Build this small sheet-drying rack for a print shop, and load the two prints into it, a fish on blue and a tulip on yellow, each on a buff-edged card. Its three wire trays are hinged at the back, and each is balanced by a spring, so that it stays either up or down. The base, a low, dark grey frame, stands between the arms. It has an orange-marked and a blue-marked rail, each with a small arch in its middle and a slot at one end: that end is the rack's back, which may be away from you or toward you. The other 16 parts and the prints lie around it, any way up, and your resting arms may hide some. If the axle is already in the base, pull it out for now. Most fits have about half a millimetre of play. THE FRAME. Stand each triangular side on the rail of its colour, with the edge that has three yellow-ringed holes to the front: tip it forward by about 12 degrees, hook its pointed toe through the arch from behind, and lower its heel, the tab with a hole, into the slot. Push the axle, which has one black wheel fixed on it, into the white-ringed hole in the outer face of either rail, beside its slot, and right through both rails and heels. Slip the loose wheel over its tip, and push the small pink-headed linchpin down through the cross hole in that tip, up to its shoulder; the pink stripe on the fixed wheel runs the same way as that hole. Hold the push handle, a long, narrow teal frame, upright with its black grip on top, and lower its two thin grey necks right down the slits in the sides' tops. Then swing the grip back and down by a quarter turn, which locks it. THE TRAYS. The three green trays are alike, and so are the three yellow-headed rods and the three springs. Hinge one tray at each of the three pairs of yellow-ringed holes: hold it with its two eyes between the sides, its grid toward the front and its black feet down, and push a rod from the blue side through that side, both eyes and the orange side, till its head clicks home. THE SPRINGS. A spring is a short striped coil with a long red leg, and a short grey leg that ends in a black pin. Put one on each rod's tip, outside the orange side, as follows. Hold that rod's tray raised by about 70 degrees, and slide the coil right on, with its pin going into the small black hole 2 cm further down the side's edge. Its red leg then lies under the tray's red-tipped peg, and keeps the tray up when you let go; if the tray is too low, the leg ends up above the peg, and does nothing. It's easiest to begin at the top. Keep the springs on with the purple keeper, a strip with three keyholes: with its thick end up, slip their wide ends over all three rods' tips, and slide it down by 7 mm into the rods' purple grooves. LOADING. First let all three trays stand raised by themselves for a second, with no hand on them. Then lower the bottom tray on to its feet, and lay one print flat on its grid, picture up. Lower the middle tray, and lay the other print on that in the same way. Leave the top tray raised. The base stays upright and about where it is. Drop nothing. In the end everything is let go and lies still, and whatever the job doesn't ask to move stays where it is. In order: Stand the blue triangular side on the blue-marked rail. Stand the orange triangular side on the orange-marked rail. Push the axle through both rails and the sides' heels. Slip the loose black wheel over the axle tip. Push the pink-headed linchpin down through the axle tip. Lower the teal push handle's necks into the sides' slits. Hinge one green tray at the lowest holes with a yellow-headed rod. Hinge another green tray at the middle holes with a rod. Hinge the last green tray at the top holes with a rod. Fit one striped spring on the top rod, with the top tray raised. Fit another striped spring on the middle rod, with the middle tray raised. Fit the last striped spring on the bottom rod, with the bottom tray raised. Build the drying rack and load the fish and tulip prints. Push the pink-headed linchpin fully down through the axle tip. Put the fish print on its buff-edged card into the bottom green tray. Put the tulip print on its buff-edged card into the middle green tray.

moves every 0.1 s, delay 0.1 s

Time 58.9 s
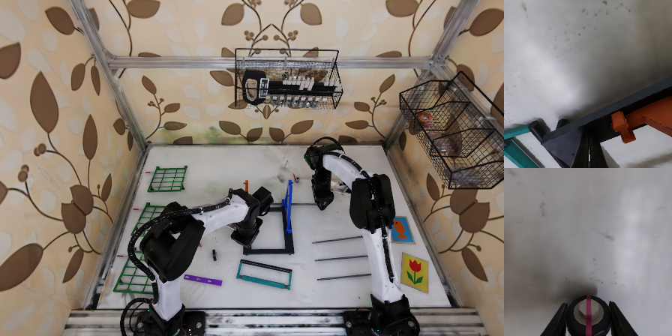C551 R566722386512598482501482402038 L496717346501600502549498587001

R473499502500501506500 L498539497497500502500
R476499502500501507500 L498538497497500502500
R477499502500502507500 L498538497497500502500
R481500501500502507500 L498538497497500502500
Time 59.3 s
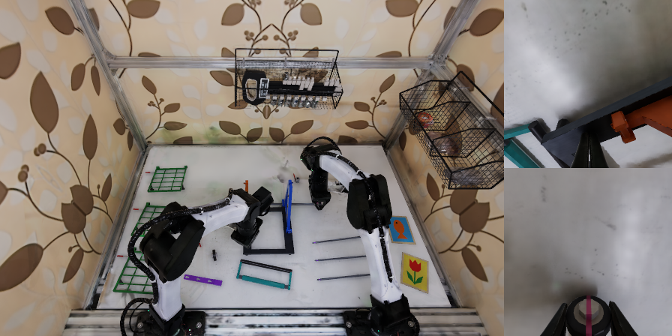C551 R564722386513598483501482402038 L496717346501600502549498587001

R483499501500502507500 L498538497497500502500
R483500501500502507500 L498538497497500502500
R484499502500502506500 L498538497497500502500
R486499502501501505500 L498538497497500502500
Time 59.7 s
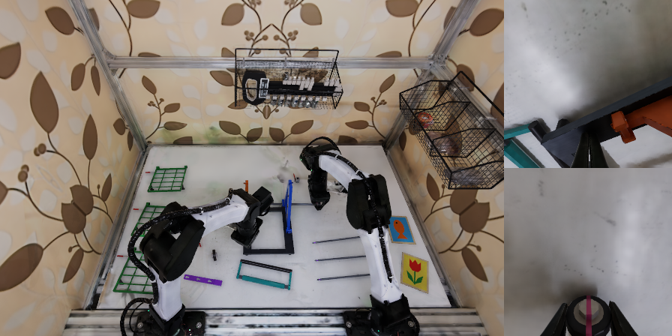C551 R563722386512598482501481402038 L496717346501600502549498587001

R487499502501501505500 L498539497497500502500
R487500502502501505500 L498539497497500502500
R488499502502501505500 L498539497497500502500
R500500500500500500500 L498539497497500502500
